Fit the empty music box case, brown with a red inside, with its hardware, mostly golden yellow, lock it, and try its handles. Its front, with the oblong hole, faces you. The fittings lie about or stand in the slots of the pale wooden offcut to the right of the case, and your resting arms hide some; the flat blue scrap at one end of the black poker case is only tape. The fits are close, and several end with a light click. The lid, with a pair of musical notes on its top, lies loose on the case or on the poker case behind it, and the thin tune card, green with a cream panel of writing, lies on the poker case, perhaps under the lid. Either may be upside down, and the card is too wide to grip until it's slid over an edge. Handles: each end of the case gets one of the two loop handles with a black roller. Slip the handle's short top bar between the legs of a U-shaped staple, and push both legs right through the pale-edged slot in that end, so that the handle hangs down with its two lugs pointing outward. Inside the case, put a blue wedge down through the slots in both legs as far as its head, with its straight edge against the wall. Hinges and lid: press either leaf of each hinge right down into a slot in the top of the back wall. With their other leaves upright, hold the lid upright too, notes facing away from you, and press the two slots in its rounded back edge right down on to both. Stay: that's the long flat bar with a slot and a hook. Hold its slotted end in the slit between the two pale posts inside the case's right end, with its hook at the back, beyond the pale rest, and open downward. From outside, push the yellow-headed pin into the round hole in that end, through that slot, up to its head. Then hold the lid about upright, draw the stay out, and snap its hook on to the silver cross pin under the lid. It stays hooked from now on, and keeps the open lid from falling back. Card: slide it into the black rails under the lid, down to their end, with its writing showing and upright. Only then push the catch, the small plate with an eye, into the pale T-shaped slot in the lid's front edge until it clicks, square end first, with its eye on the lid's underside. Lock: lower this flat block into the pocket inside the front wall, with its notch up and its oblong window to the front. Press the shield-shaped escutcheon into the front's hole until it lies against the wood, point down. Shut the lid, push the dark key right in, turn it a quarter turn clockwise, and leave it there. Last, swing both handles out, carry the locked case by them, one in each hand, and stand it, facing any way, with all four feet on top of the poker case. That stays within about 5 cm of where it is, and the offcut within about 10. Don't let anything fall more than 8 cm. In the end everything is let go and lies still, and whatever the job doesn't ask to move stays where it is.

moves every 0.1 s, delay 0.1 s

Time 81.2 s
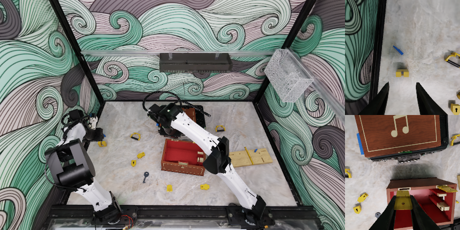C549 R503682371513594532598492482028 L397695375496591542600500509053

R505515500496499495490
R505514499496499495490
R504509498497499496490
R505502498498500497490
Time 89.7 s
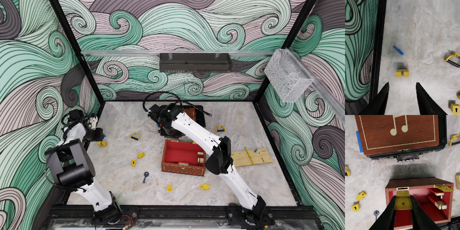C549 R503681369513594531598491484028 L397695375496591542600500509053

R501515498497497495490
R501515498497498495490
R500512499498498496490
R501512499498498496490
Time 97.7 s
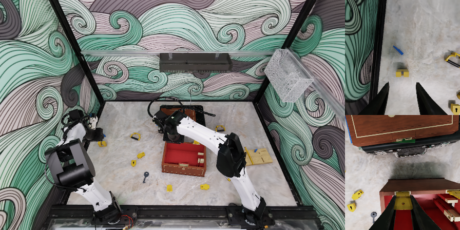C549 R504690367505595530599499486028 L397695375496591542600500509053

R499509504
R499509504
R499507504
R499506504
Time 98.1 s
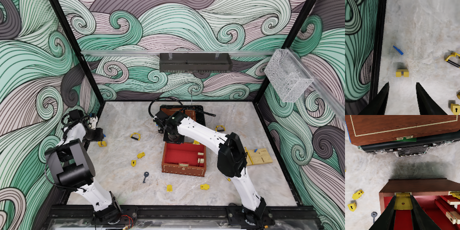C549 R504691367504596529599500486028 L397695375496591542600500509053

R499505504
R499505504
R499504504
R499504504
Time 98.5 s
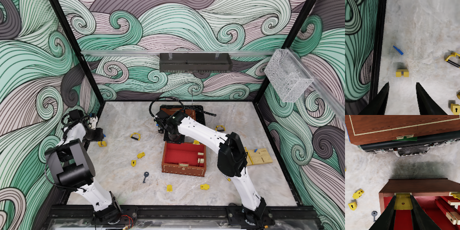C549 R504691367503596528599501487028 L397695375496591542600500509053

R499504503
R499504503
R499503503
R499503503
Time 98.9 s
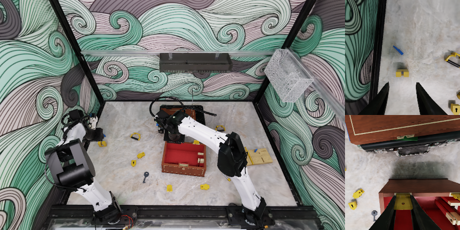C549 R504692367502596528599501487028 L397695375496591542600500509053

R500503502
R500502502
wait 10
R499500500500500499517
R499500498500500499517
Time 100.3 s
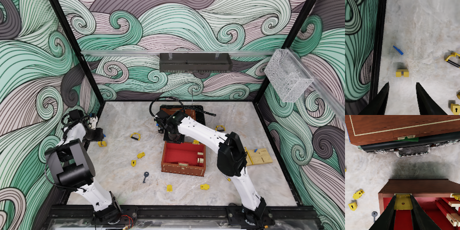C549 R504692368502596528599501487028 L397695375496591542600500509053

R499500497500500499515
R504499493
R505488489498499497500 L500509500500499500507
R505477486497499497500 L500519500500499500507
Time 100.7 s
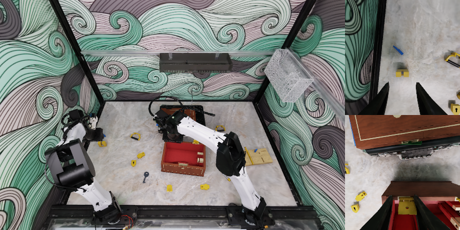C549 R502692370501595530599503487044 L397695375496591542600500509054

R506467483497499497500 L500522500500499500505
R507458480497500498500 L500522500
R518456485496498498507 L498517502
R528459491494496497507 L498513503
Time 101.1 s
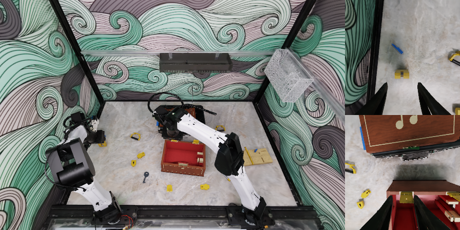C549 R501685370500595531599504487045 L397700374496591542600500509059

R529473489493496495500 L499510502
R539483493491496494507 L499508500
R545492495490494493507 L500508499
R545492496490493494500 L500508499
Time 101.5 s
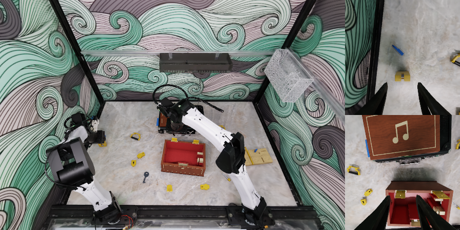C549 R508678374501595531599503488054 L397701375495590543600501509059

R548492497489493494505 L501508499
R546488497489493495505 L500507498
R543488494488492495500 L500504499
R543491494489492496500
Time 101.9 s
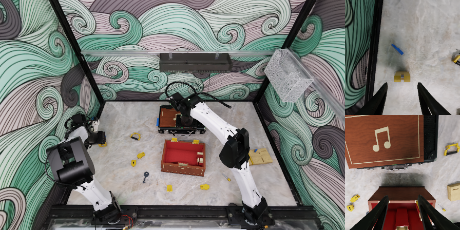C549 R521681381505597524599497489060 L397702375496591542600500510059

R541495496489492497500
R539501495489492497500
R539503495489492498508
R539507495489492498508
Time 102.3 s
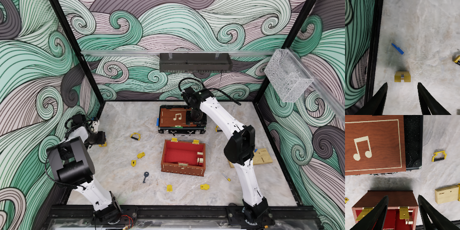C549 R534681387507598520600494492062 L397703375495591542599500510059

R536506496490492499500
R535506498491493500500
R533507500492492501500
R531510500491493501500
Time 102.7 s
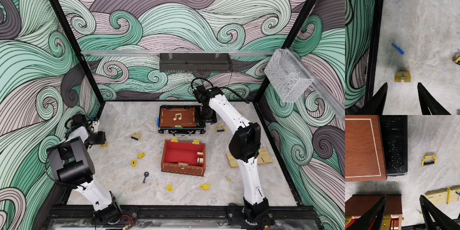C549 R548685391508599515600492495068 L397703375495591542599500510059

R531513500491492501506
R530514501491492502506
R528511501492492503500
R528511501492492503500
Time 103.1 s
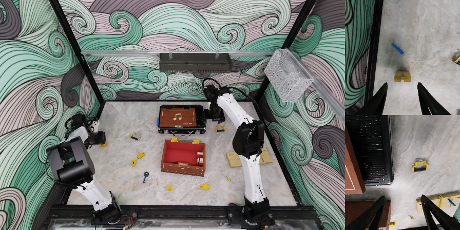C549 R560691396508599510600492499073 L397703375495591542599500510059

R526511502492492504500
R522508502493493504500
R513501498494493504500
R508500494494493504500
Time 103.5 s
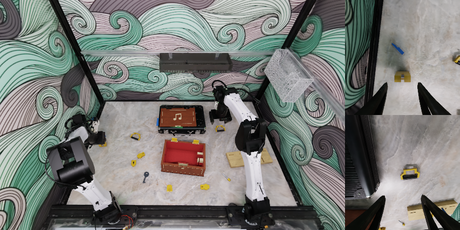C549 R572698401507600506600493502073 L397703375495591542599500510059

R504500492494493505500
R503501492494494505500
R502501492494495505500
R502499491494495505500
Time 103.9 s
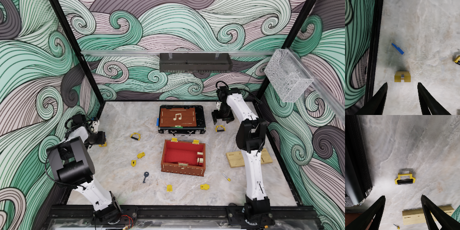C549 R576701404506600505600494506073 L397703375495591542599500510059

R500496490495496504500
R499495489495496504500
R498495489495496504500
R498495490494496505500
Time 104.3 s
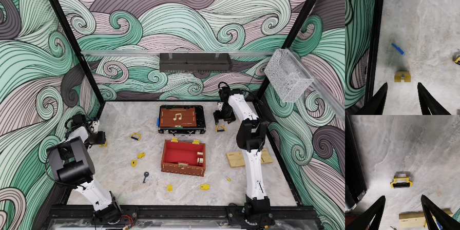C549 R578704405504600504600495508073 L397703375495591542599500510059

R498495490494497504500
R496493487494497504500
R494492482493497504500
R493490481494497504500
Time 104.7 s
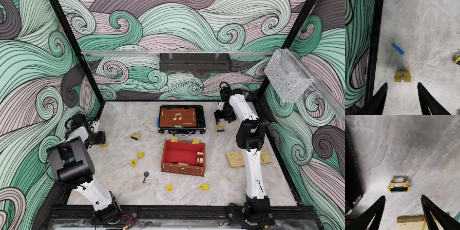C549 R580705407503600504600496509073 L397703375495591542599500510059

R493490481494498503500
R493490481494498503500
R493489482494498503500
R494489483495499503500
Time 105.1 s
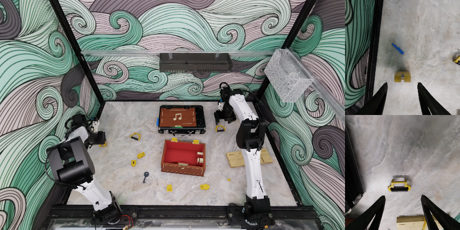C549 R579706406502600503599497510073 L397703375495591542599500510059

R495488486496499502500
R497488490
R498488495
R500491499
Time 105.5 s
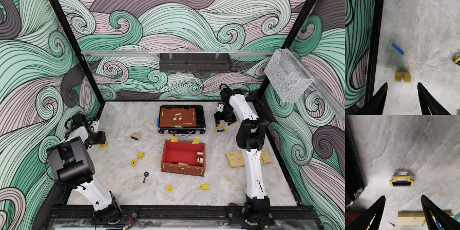C549 R578705403500600498599500510073 L397703375495591542599500510059

R500496500
hold
R500504501
R500503501
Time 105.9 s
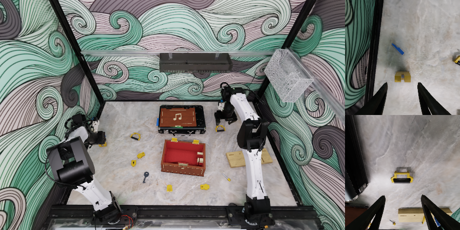C549 R578702402500600499599500510073 L397703375495591542599500510059

R500503501
R500503501
R500503501
R500502501
R500502501
R500502501
R500502501
R500502501 L500506500
R500502501 L500511500500501500500
R500502501 L500514500
R500502501 L501515499
R500502501 L502515498
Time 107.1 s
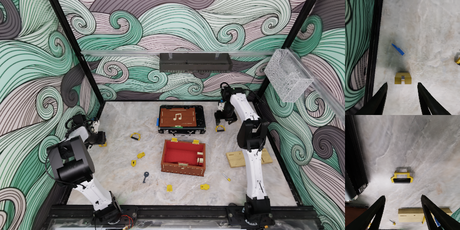C549 R578702402500600499599500510073 L396704375495591542599500510059

R500502501 L503515497
R500502501 L502515498
R500502501 L502515497
L502514497
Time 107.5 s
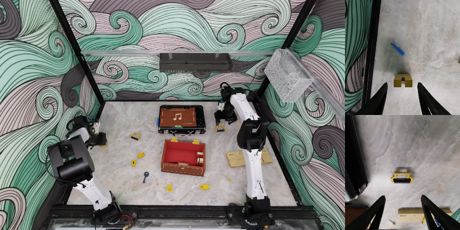C549 R578702402500600499599500510073 L396707376495591542599500510059

L503511497
L503509497
L502507497
L502507496
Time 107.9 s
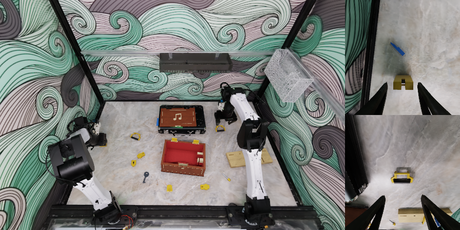C549 R578702402500600499599500510073 L396708376495591542599501510059

L503508496
L503508496
L503506496
L501503498
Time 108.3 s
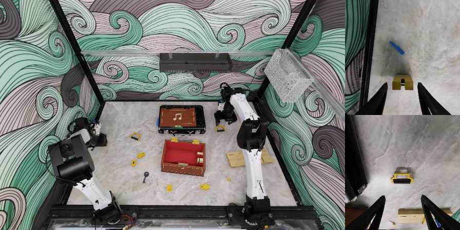C549 R578703402500600499599500510073 L397709375495591542599500510059

hold
hold
L501500500500501500460
L501500500500500499460
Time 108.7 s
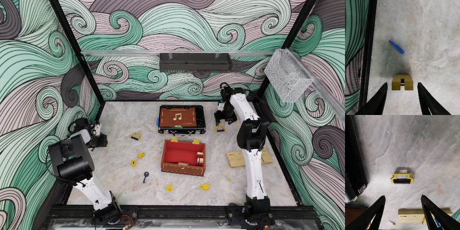C549 R578703402500600499599500510073 L397710375495591542600501510051

L501500500499500499460
L501500500500500499461
L501500500500500499461
L501500500500500499461
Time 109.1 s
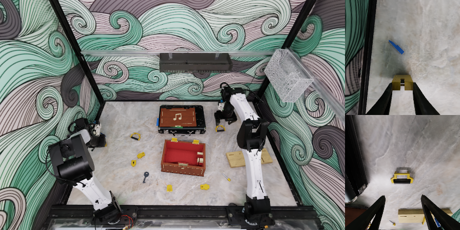C549 R578703403500600499599500510073 L397710375496591542600501509039

L501495500
L501490500
L501485500
L500481500
L499481501
L498482503
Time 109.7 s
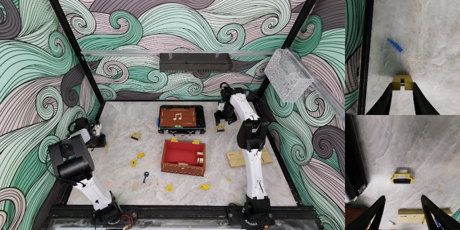C549 R578703403500600499599500510073 L398710374497592539600499509039

L497483504503500502490
L497482506503500502490
L496482506504500502490
L496483506504500503490
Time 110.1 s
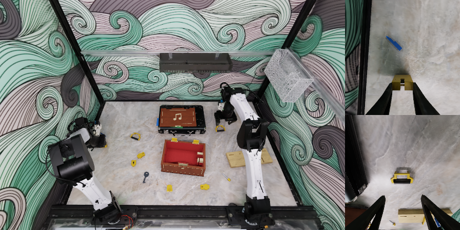C549 R578703403500600499599500510073 L398709373498592538600498509039

L497488504503500502490
L498495502
hold
L500502499
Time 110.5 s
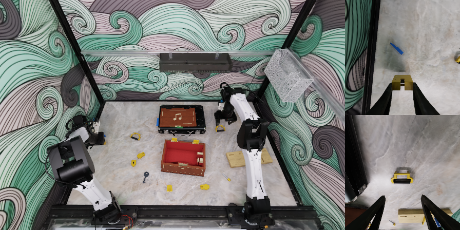C549 R578703403500600499599500510073 L397705375496591542600500509039

L500502499
L500502499
L500502500
hold
L500502500
L500502500
L500502500
hold
L513493496496502499490
L526483492493503498490
L536478487493503499490
L542474484494502499490
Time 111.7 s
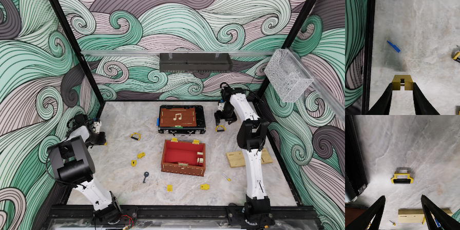C549 R578703403500600499599500510073 L401703374498592538600499506039

L542476481495500500490
L527486483495498499490
L527492481494497500490
L530493479494497500490
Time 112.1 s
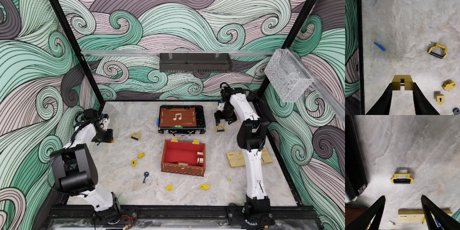C549 R578703403500600499599500510073 L413695372500593536600500501039

L537490477494497500490
L530492481496498500490
L528494479495496500490
L529497477495496501490
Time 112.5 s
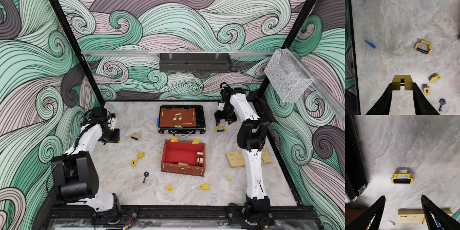C549 R578703403500600499599500510073 L424690369500594535600500499039

L535495475494496501490
L527496479496497501490
L525496480496495501490
L526495479496495502490
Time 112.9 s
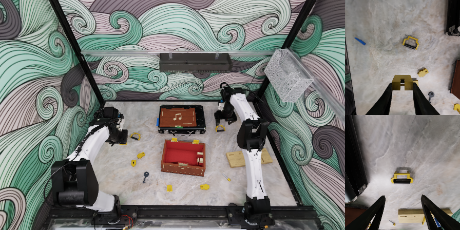C549 R578703403500600499599500510073 L435687365501594533600501497039

L532493478496495502490
L524494482497496502490
L522493483498495502490
L524490484499495503490
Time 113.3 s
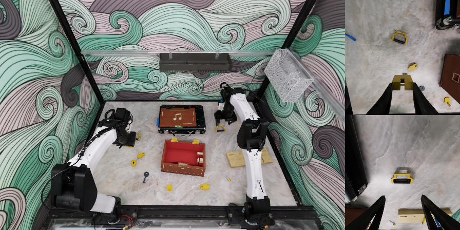C549 R578703403500600499599500510073 L445686360500595530600501495039

L532486483500495503490
L523487488500495502490
L521488488501494502490
L522489486500494503490
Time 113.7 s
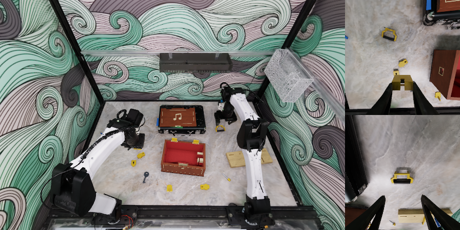C549 R578703403500600499599500510073 L456683356500596529600502493039

L531488484500495504490
L523490488500496503490
L520493489500494503490
L520497487499494504490
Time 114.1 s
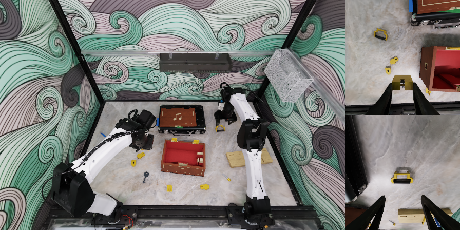C549 R578703403500600499599500510073 L467679352500595531600503492039

L529495485499495505490
L522496489500496504490
L520496490500494505490
L521497488500494505490
